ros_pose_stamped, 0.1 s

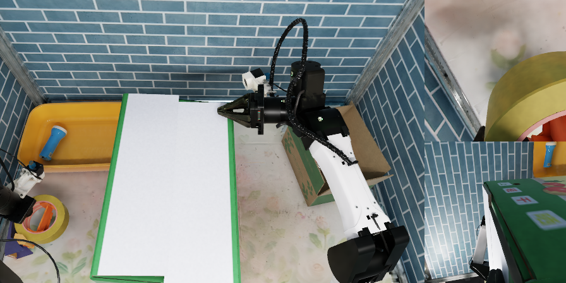R 421 -52 396, 10 98 -17, -3 -16 -99, 0. L 291 462 127, 13 5 -99, -37 -92 -10, 24. Camera -5 5 963, 52 -5 -85, -2 -100 4
right_pose: {position: {x: 0.4209, y: -0.0515, z: 0.3962}, orientation: {x: -0.762, y: 0.046, z: -0.029, w: 0.645}}
right_gripper: {position: 0.0000}
left_pose: {position: {x: 0.2908, y: 0.4615, z: 0.1267}, orientation: {x: -0.979, y: 0.193, z: -0.059, w: 0.039}}
left_gripper: {position: 0.0239}

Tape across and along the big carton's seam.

right_pose: {position: {x: 0.4272, y: -0.0524, z: 0.3669}, orientation: {x: -0.774, y: 0.085, z: -0.005, w: 0.627}}
left_pose: {position: {x: 0.2836, y: 0.4611, z: 0.0759}, orientation: {x: -0.983, y: 0.180, z: -0.022, w: 0.024}}
left_gripper: {position: 0.0000}
